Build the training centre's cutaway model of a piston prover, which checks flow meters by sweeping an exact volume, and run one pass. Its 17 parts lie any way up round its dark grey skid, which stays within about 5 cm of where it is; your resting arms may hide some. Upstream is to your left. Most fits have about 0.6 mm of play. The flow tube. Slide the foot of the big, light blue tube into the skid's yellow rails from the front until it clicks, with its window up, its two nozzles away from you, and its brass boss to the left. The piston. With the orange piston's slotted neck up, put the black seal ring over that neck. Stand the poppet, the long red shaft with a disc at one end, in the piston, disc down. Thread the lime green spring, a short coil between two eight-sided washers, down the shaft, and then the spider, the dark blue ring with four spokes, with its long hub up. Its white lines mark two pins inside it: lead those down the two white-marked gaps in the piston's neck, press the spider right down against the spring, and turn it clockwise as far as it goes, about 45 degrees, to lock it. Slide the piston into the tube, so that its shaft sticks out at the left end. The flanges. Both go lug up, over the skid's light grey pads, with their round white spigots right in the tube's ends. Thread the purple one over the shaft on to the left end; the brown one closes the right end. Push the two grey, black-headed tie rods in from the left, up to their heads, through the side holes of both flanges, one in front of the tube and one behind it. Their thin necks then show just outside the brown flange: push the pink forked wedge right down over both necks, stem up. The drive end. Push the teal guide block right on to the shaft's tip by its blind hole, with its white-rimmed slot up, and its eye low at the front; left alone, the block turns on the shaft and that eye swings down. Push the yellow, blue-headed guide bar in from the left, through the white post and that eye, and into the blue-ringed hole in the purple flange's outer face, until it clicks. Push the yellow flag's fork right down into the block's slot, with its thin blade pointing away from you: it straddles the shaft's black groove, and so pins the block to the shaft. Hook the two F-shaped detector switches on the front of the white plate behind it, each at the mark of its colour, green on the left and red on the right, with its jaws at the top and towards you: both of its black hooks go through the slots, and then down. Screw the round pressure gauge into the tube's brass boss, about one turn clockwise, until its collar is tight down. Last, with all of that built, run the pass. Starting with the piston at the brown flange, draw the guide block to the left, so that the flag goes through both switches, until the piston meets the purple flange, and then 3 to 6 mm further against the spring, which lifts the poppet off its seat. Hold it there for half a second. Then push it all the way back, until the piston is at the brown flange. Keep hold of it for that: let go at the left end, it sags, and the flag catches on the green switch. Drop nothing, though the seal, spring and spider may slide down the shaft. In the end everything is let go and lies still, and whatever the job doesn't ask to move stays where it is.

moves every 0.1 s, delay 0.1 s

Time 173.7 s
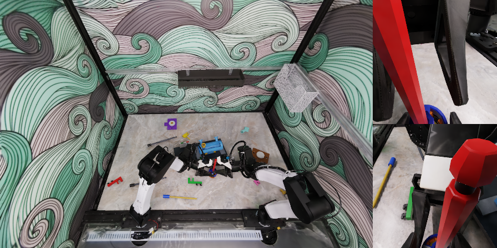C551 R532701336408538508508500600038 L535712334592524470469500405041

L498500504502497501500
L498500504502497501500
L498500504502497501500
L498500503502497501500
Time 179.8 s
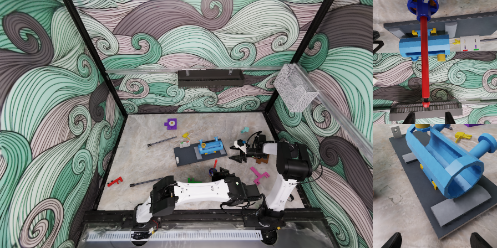C551 R563713367412541522526505596069 L533679326490554584401496491031

L505488503505501495500
L505488503504501495500
L504489503504501495500
L503489502504501496500
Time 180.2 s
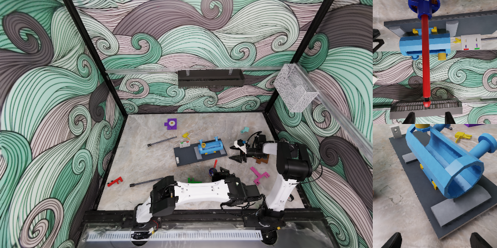C551 R563713367412541522526505596069 L534678326491553585400498491031

L501491501503501497500
L500491500
L499492500
L499492500
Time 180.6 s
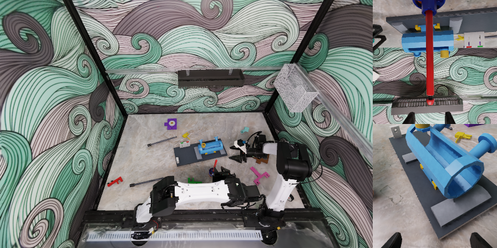C551 R563713367412541522526505596069 L534678327492550586400499491031

L499493500
L499497500
hold
hold
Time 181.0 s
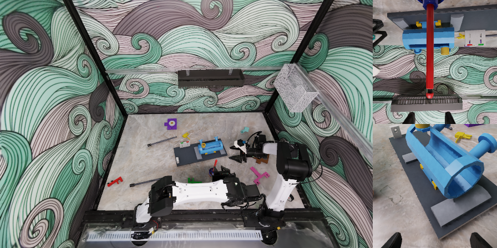C551 R563713367412541522526505596069 L534676327493550586400501492031

hold
L500509510
L500516517499499501500
L500516516
L501514519
L502514518
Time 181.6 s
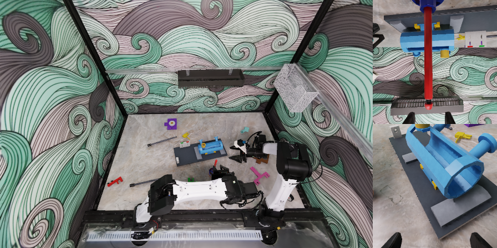C551 R563713367412541522526505596069 L534679330492550586400499492031

L502511513
L502509513
L502507512
L501507512
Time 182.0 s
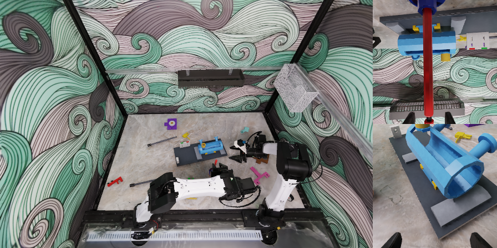C551 R563713367412541522526505596069 L534682334492550587400499492031

L501506509
L501506508
L501506508
L500508510
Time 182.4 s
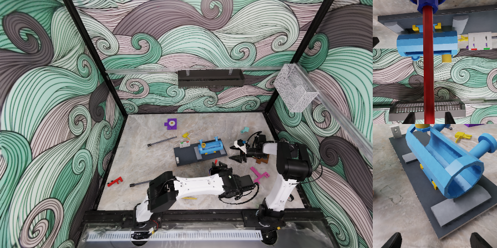C551 R563713367412541522526505596069 L534683336492549587400499492031

L499508511
L500506508
L501504505
L502503503498500498500
